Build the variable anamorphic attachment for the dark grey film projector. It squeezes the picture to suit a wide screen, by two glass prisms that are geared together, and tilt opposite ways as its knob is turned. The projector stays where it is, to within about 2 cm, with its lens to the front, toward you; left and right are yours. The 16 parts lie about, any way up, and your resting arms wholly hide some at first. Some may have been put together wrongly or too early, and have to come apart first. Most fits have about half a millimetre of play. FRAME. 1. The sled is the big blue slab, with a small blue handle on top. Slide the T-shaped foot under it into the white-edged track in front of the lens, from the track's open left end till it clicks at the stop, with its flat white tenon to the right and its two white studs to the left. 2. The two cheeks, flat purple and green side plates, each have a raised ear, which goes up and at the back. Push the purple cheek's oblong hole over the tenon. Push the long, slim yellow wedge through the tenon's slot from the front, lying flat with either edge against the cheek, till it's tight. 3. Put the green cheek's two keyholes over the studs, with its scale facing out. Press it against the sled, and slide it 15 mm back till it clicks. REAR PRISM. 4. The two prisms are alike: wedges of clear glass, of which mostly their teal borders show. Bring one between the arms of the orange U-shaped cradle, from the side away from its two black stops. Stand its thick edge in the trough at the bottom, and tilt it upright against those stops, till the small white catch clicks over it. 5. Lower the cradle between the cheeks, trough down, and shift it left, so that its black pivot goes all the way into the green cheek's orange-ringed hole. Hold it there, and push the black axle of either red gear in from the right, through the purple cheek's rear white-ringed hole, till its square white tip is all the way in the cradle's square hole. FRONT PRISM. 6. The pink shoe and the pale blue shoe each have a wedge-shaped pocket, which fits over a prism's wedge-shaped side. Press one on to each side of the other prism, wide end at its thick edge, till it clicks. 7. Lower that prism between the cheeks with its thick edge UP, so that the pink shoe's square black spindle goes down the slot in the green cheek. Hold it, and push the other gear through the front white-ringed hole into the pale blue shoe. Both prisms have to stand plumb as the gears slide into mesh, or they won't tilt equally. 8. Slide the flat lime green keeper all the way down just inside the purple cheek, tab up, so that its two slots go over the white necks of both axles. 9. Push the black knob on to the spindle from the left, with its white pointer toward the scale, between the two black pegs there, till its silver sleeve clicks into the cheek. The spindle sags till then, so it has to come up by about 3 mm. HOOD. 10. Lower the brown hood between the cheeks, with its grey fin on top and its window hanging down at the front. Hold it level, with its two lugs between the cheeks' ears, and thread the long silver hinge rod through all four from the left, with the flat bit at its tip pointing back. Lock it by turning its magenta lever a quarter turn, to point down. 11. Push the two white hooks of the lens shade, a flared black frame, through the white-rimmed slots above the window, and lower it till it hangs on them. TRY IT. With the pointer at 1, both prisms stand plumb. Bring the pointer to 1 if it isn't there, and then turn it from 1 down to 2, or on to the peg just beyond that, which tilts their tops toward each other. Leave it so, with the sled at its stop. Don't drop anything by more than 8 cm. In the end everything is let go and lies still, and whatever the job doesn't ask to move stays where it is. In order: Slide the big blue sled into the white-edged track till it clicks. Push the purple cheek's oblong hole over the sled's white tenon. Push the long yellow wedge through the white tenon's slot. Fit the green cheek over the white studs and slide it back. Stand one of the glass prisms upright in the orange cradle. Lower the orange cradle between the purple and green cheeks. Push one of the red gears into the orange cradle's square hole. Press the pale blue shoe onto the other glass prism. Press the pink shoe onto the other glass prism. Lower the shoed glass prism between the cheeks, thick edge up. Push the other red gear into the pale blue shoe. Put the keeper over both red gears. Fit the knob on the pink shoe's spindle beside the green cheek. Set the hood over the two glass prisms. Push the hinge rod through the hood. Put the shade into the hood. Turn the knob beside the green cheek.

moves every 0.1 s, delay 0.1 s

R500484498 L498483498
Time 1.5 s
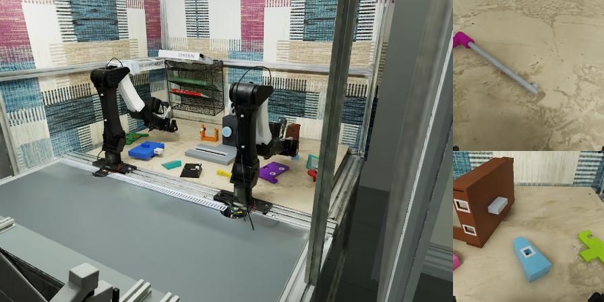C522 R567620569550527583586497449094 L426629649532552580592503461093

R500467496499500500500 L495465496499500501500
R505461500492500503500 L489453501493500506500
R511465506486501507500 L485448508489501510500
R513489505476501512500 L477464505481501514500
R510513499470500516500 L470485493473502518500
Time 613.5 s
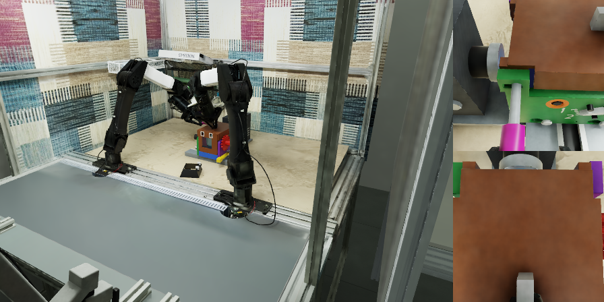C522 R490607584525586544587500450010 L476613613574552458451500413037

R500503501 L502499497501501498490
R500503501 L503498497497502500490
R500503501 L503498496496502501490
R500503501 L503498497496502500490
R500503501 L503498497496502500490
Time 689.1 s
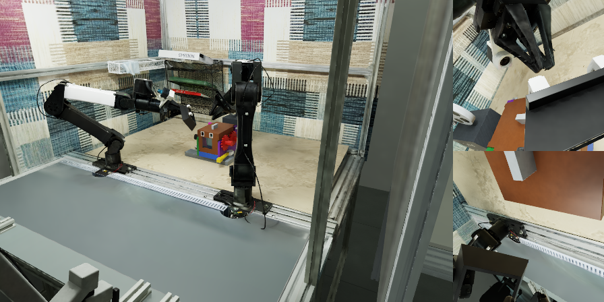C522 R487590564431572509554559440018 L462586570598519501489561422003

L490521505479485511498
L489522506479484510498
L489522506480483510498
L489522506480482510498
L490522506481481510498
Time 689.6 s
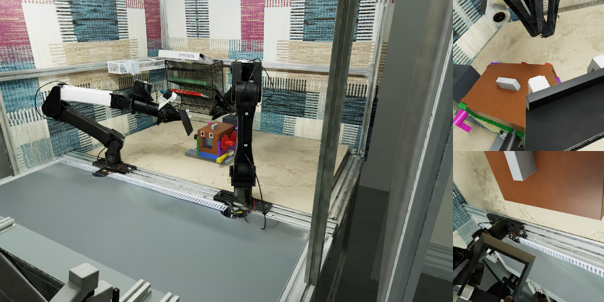C522 R487590564431572509554559440018 L458593569594533511497538408003

L492520508482479509498
L494519508483478508498
L499520508484476507498
L503520508485475507498
L510519505487474505498
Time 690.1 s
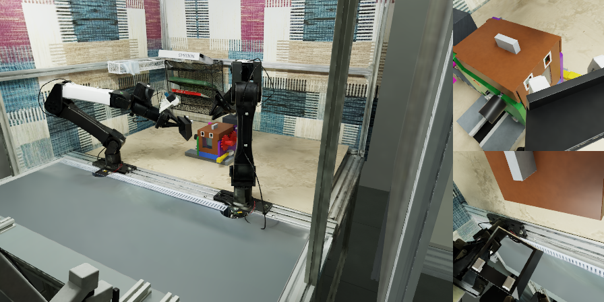C522 R487590564431572509554559440018 L455601569586546522516518403003

L516517504488472502498
L519516499491471498498
L521514497493469494498
L516504501495476492498
L515498503497478488498
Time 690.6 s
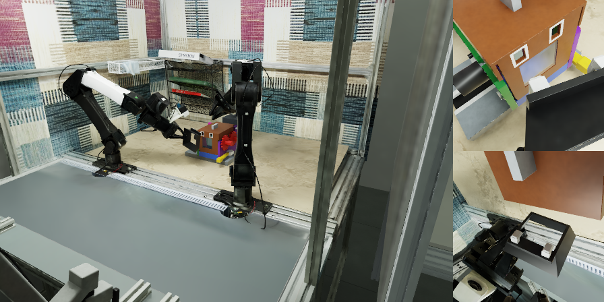C522 R487590564431572509554559440018 L461613565572559537540510409003

L513497503498481486498
L514503499500483488498
L512505498500486491498
L510502500501488492498
L508499504501491493498
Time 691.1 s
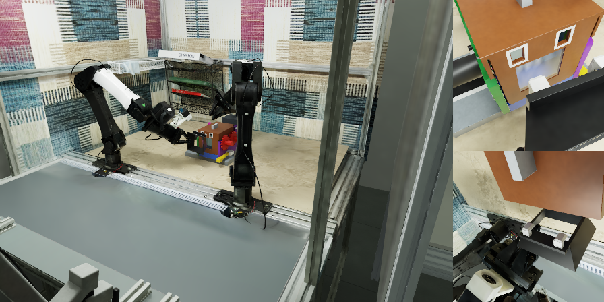C522 R487590564431572509554559440018 L465617564568554549557504418003

L506500506501494494498
L505502507501496496498
L504506508502497497498
L502511509503497499498
L499512509503497501498
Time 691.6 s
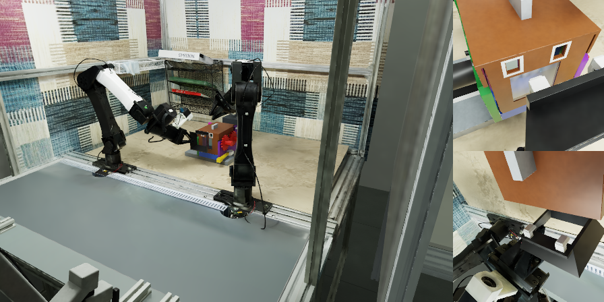C522 R487590564431572509554559440018 L468616563570550552560498420003

L498510509503498502498
L497507508503498502498
L497507507503498502498
L497508506503499502498
L497507506503499502498
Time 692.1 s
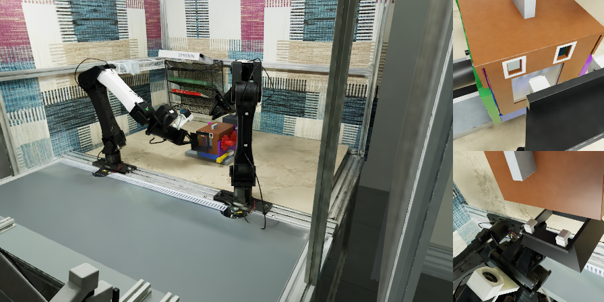C522 R487590564431572509554559440018 L468617564570549552561497421003

L497507506503499502498
L498504504503499502498
L499502502
hold
hold
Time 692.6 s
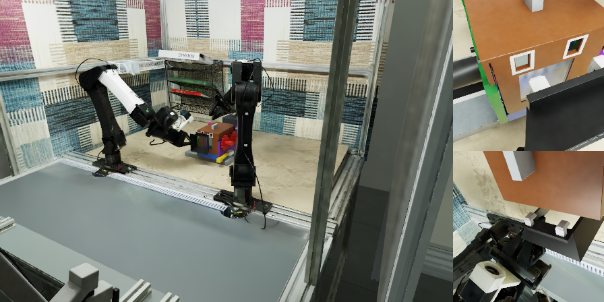C522 R487590564431572508554559440018 L467619566568549554562500422003

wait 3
L501501502
L502502505
L503501505
L504502505
L505502503
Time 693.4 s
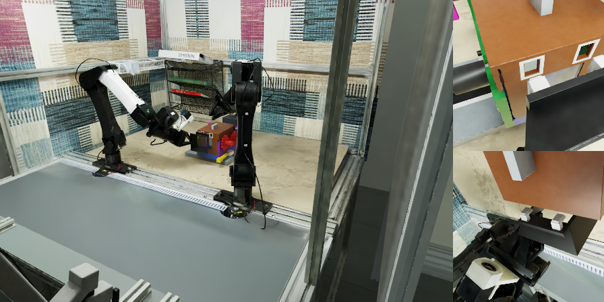C522 R487590564431572508554559440018 L467619568567548556563502423003

L505502502498503500498
L506502502498503500498
L506502502498503500498
L506502501498503500498
L505502498498503500498
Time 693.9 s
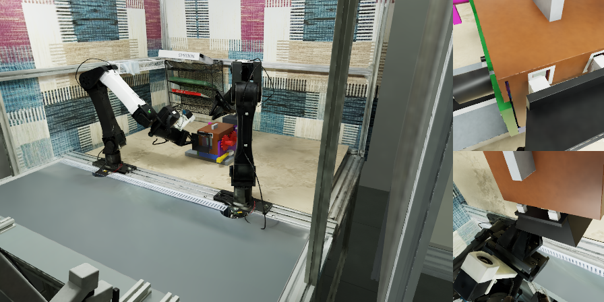C522 R487590564431572508554559440018 L468619570567548557564502423003

L504501496498503500498
L503501496498503500498
L502501497
L502501497
L502500497
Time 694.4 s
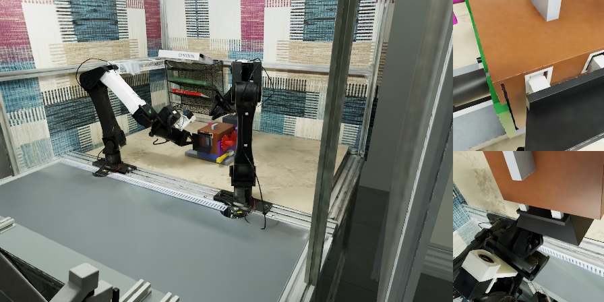C522 R487590564431572508554559440018 L469620570568549555562502422003

L502499498
hold
hold
hold
hold
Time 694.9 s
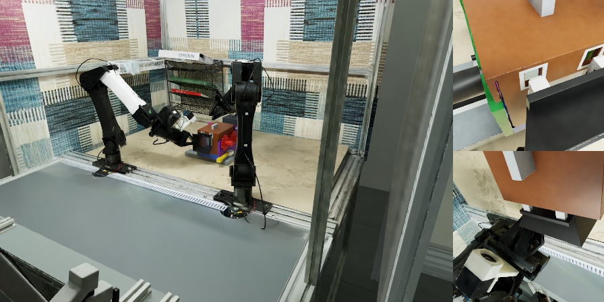C522 R487590564431572508554559440018 L469620570568550553561501421003

hold
hold
hold
hold
hold
L501498499
L501497498
L501497498
L501497498
L501497498
L501497499
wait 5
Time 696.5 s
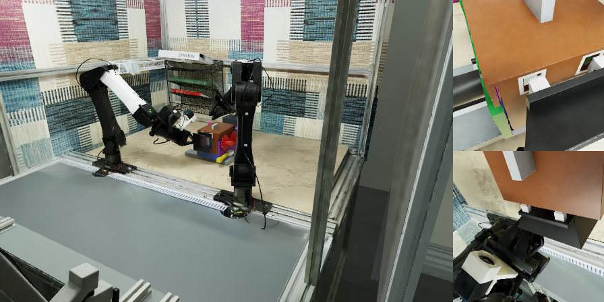C522 R487590564431572508554559440018 L470619570568549554561501421003

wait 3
L500501501
L500501502
L501501503
L501501503
L502501503
L502501503
L503501504500500499498
L503500503
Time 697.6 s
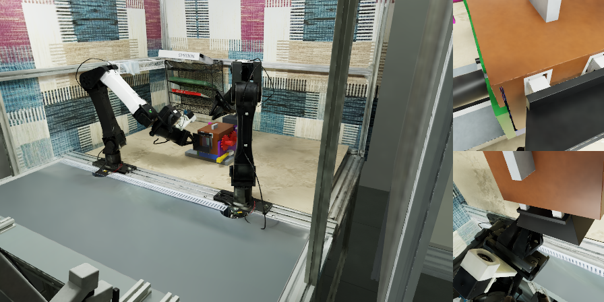C522 R487590564431572508554559440018 L469619571568549555562501422003

L504500503
L504500504
L504500504
L504500503
L504500503
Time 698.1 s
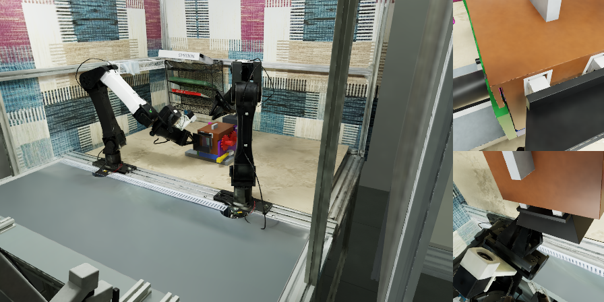C522 R487590564431572508554559440018 L469620571568550554562502421003

L504500503
L503500502
L501502501
L500502500
L499503499
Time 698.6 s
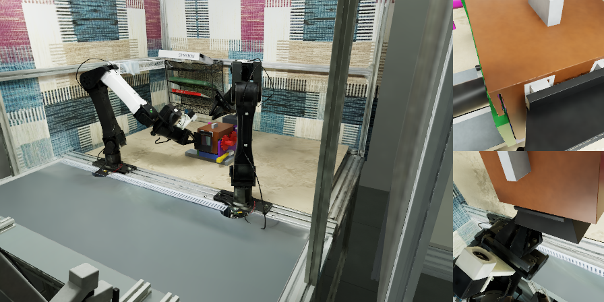C522 R487590564431572508554559440018 L471619572568548555562500422003

L499503499
L498503499
L498503499
L498503499
L499502499
L499502499
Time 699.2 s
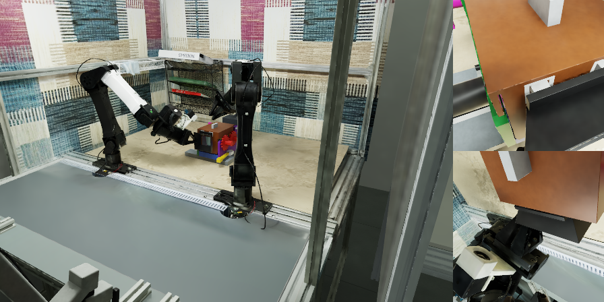C522 R487590564431572508554559440018 L471619572568548555562500422003

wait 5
L501500503
L502500506
L502500505
L502499504
L502499502
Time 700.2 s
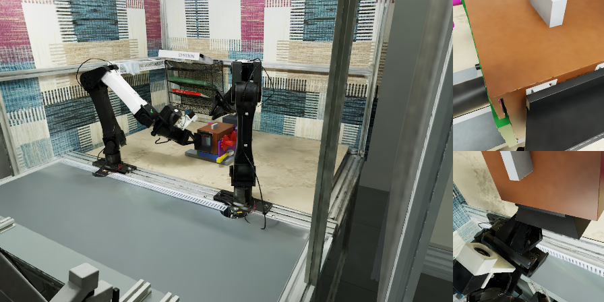C522 R487590564431572508554559440018 L471620573568549554562501421003

L501499502
L501498502
L501498502
L501498502
L501498502
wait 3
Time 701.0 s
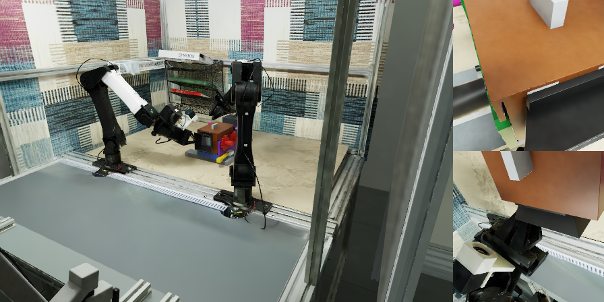C522 R487590564431572508554559440018 L471620573568549554562501421003

hold
L501500500
L501501500
L501502498
L501503497500501500498
L500503498
L500503500
L500504498
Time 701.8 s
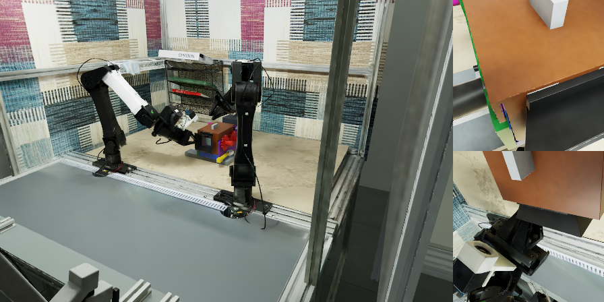C522 R487590564431572508554559440018 L471620573569549554562501421003

L500504497
L500505498
L499506499
L499506499
L499506499
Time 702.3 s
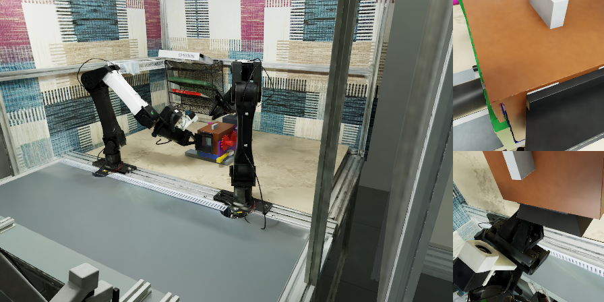C522 R487590564431572508554559440018 L471620573569548554561500421003

L499505499
L499505499
L499505499
L499505499
L499505499
L498505499
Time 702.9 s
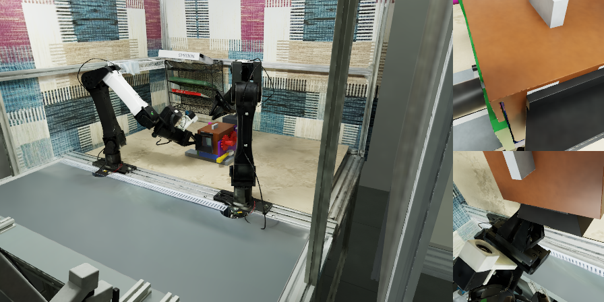C522 R487590564431572508554559440018 L472621573569548554561499421003

L498504499
L498504499
hold
hold
hold
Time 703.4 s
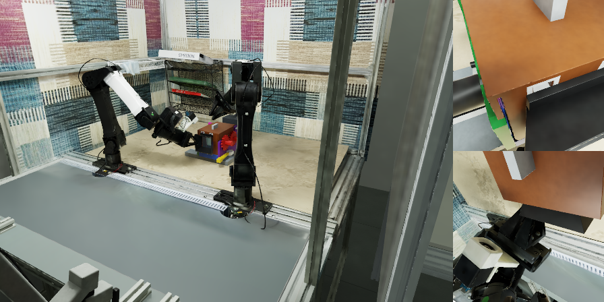C522 R487590564431572508554559440018 L471622573569549554561500421003

hold
L499501500
L499501500500499500516
L499501500500499500516
L499501500500499500512
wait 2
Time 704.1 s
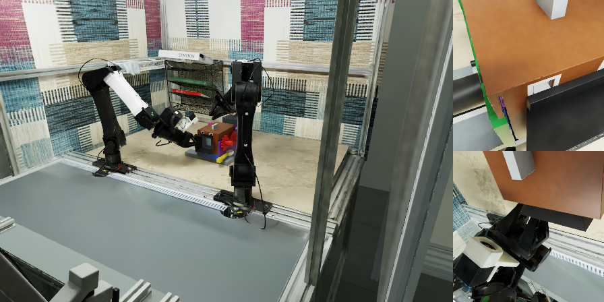C522 R487590564431572508554559440018 L471622573569549554561501421017

hold
hold
hold
hold
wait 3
R506502502506496501500 L492494490500503501500
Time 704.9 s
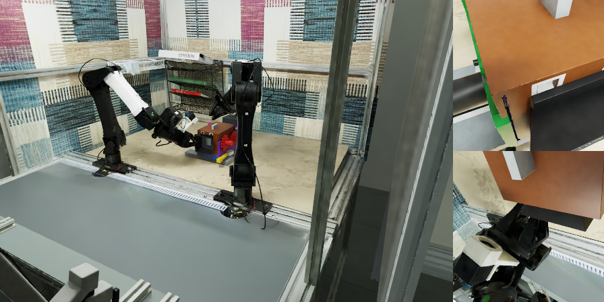C522 R487590564431572508554559440018 L471622573568549554562501422017

R512505503512492502500 L484489480500506503500
R517507503518488503500 L484490477500512506500
R518505505522487504500 L489493481500515509500
R516501505526485504500 L495503485500519512500
R514499505528484504500 L499508483500523514500
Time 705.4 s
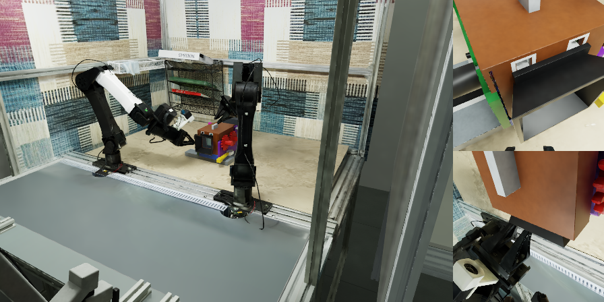C522 R493595564430571510558565451018 L467619567571552547554503416017

R514498505529485504527 L502507484500526512528
R514498505529485504527 L504504485500528510528
R514498504529486503514 L504505489500529508515
R514498504530486503500 L502507492500531507500
R513498503530487502500 L500510498500532505500
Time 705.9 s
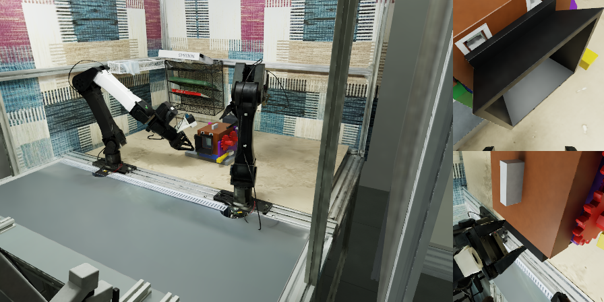C522 R500597565426565519562576481044 L466624565571564529530510405045

R514497503531487501500 L499509502500534502500
R513496503531488500500 L499503503501535497500
R514496503531489500500 L500497503502536491500
R513496502531490500500 L501489500504537486500
R514496501531490499500 L501484500505536482500
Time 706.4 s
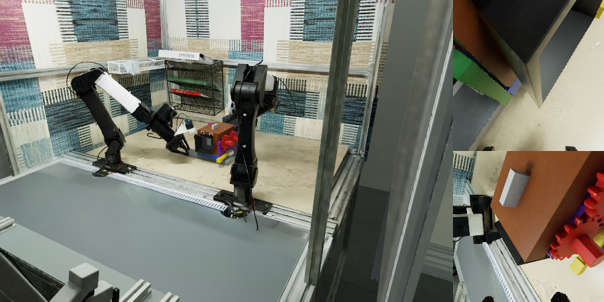C522 R507599565424558529563576512044 L461633573570571509502510401046

R513495501532491498500 L500478498507535478500
R513495501532491497500 L498475498509533476500
R513495500532492497500 L496473497511531474500
R513495500531493496500 L495470497512530472500
R513495499531494495500 L497468499514528471500
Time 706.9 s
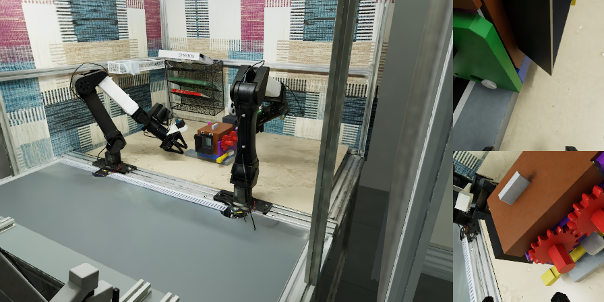C522 R514601564424551539564565540044 L456632578580559491477517404046

R513494499531494495500 L498466499515526471500
R513493499531495494500 L502467501516525471500
R513494498531495494500 L503469503516523472500
R512494497530496493500 L508471507517522472500
R512493497530496492500 L512469512518521472500
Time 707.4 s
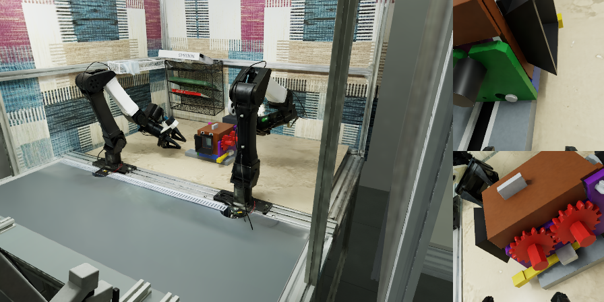C522 R520603562425544550566543561044 L454627583590540480465536414046

R508492499523497495500 L512470509516517476500
R507492499521498495500 L512470511516516477500
R506493499519499496500 L510474510515514479500
R506494498518499497500 L509479512514513481500
R505493499515499498500 L508481509512511483500
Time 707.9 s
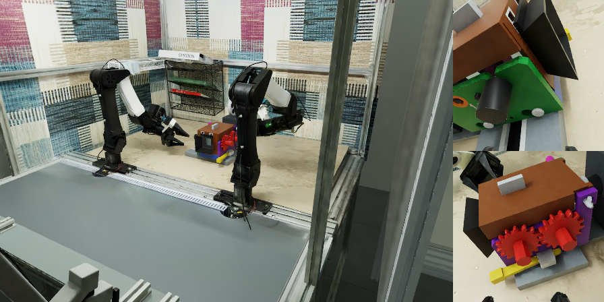C522 R524603561428539558568521571044 L458624589593526472462554425046

R504492500514500498500 L506481507511511484500
R504493499513500499500 L504483506510510485500
R504494498512501499500 L503485507510509486500
R505493499513501499500 L503487506510509487500
R504494498513500499500 L503488506509509487500
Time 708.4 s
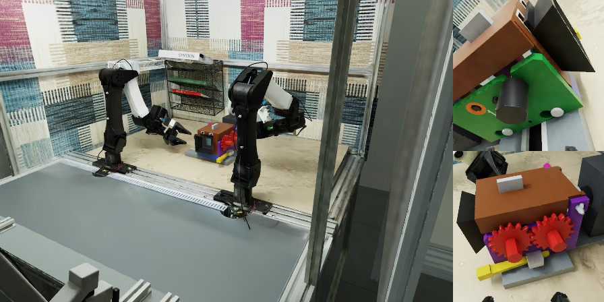C522 R526603560430535562568508573044 L460623592593518468464564432046

R503493499510500500500 L502487504508508489500
R502493500507500501500 L500487502506507491500
R500494500504500503500 L500486499505506493500
R500494500503501504500 L500488499504505494500
R500494500503501505500 L499489498503505495500
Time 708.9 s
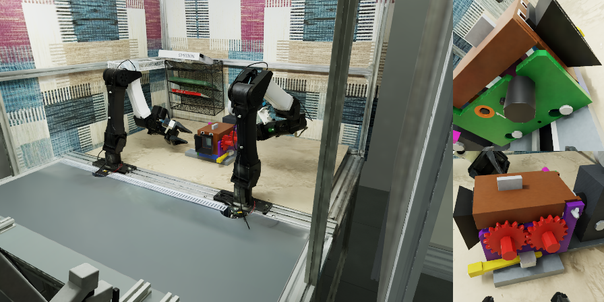C522 R527603560431534564567499574044 L460623594593515466466569437046

R500494500502501505500 L499489498502505495500
R499495500502501504500 L499490499502504496500
R499497500500501504500 L499493499501503497500
L499496498
L500498499
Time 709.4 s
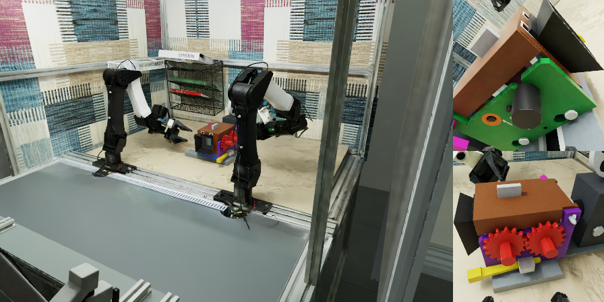C522 R527602560430530565568498573044 L460620594592512463466572440046

hold
hold
hold
L503500500493500504500
L505501499486501507500
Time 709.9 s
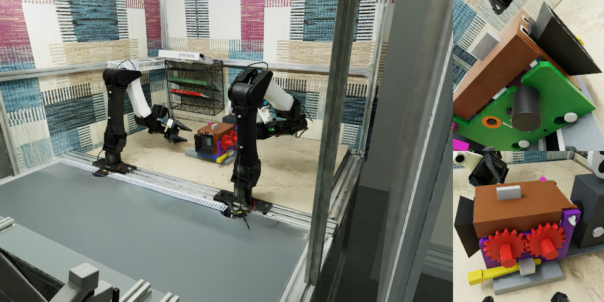C522 R527601560430529565568500573044 L460620594592511462466572440046

L507502499480501510500
L507504497476501513500
L506506495474501515500
L506508493472502516500
L505508493472502516500
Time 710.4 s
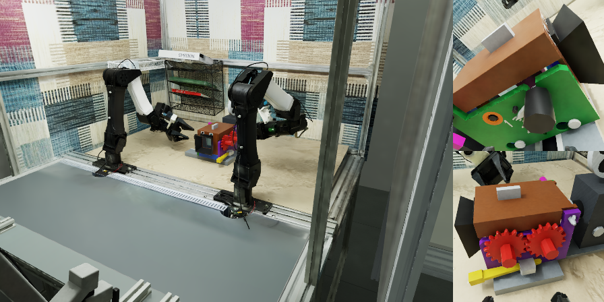C522 R527601560430529565568500573044 L462619595591512460460556427046

L505509492472501517500
L505509491471501517500
L506510491471501518500
L507510491471501518500
L508510491471501518500
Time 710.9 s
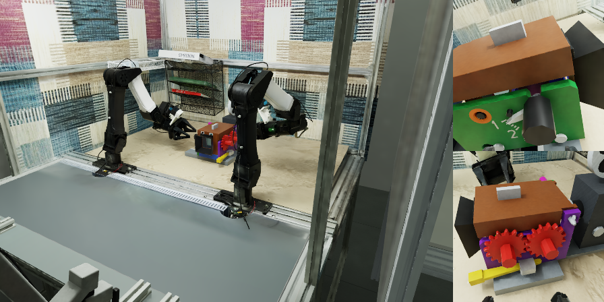C522 R527601560430529565568500573044 L465618595589514456454527416046

L510511488473501518500
L512512487477501516500
L512511488481501514500
L509511493486500511500
L509510496491499508500
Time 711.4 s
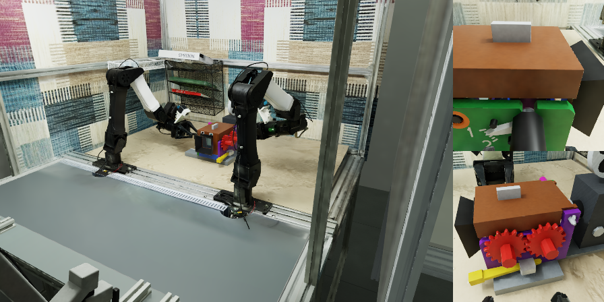C522 R527601560430529565568500573044 L468619591585515450450497414046

L510510496495499505500
L511510495497499504500
L511510494499499503500
L510511494499498502500
L507512495499498502500
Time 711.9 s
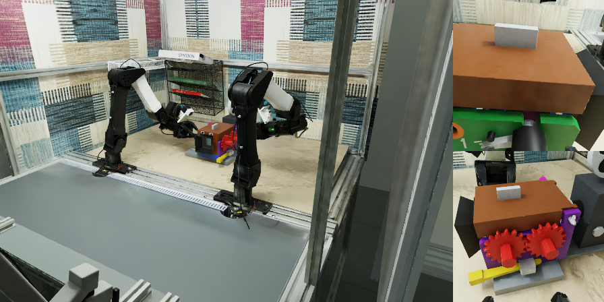C522 R527601560430529565568500573044 L471618590585515449450491414046

L504512497499498503500
L503511499499499503500
L502510498
L502510498
L502510498
L502509498499499502466
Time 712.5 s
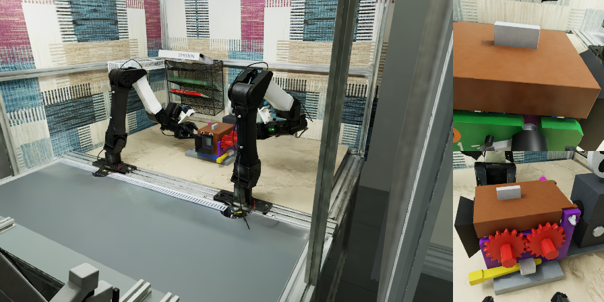C522 R527601560430529565568500573044 L472620589585516450451490414046

L501506499500499501466
L500503499500500500483
L500503499500500500487
L500503499500500501487
L500503499500500501487
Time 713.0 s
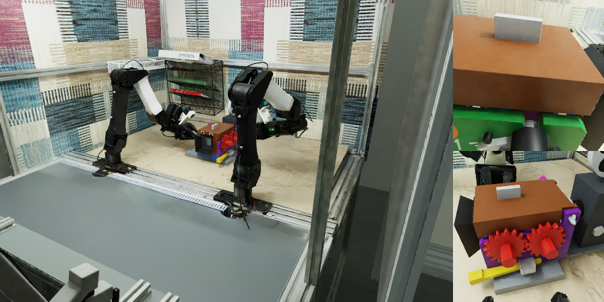C522 R527602560430529565568500573044 L472621589585516450451489414026

L500502499
L500502499
L500502500
L500502500
L500502500
L500502500
L500502500
L500502500
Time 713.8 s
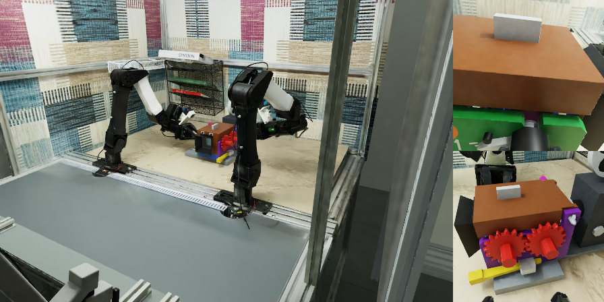C522 R527602560430529565568500573044 L472621589585516450451490414026

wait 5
L499502499501500500490
L500503498502500499490
L500503498505500497490
L499503498507500496490
L500503499510499495490
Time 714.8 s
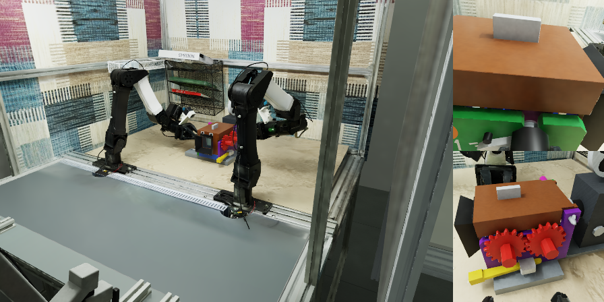C522 R527602560430529565568500573044 L472621589585516449450491414026

L500503499511499494490
L500503499509499495490
L500503499507499497490
L500503499504499499490
L500503499504499499490
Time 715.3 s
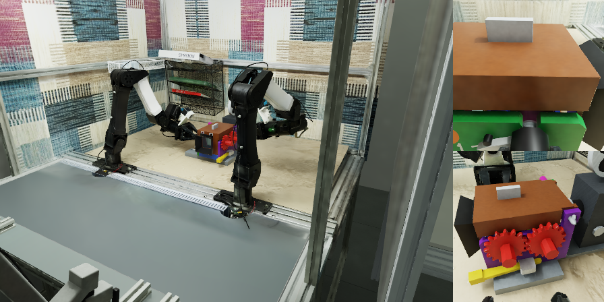C522 R527602560430529565568500573044 L472621589585516450450499413026

L500503499504499499490
L500503499504499499490
L500503499504499499490
L500503499503499499490
L500503499503499499490
L500503499503499499490
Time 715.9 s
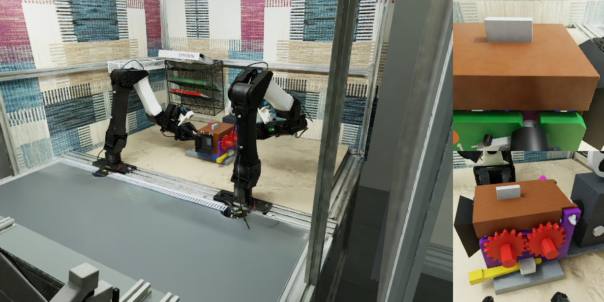C522 R527602560430529565568500573044 L472621589585515450450500413026

L500503499
L500503499
L500503499
L500503499
L499501501498499502490
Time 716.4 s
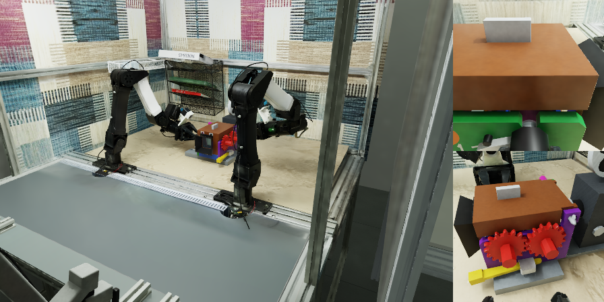C522 R527602560430529565568500573044 L472621589586515451450502413026

L499500503495499503490
L499501502492500505490
L499501502489500506490
L499501502486500508490
L499500502485499508490
L498501502483499509490
L498501502482500510490
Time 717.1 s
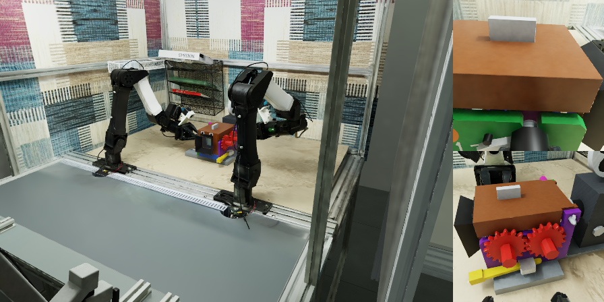C522 R527602560430529565568500573044 L473621589585516450450494413026

L498501502482500510490
L498501502482500510490
L498501502481500511490
L499501502481500511490
L498501502481499511490
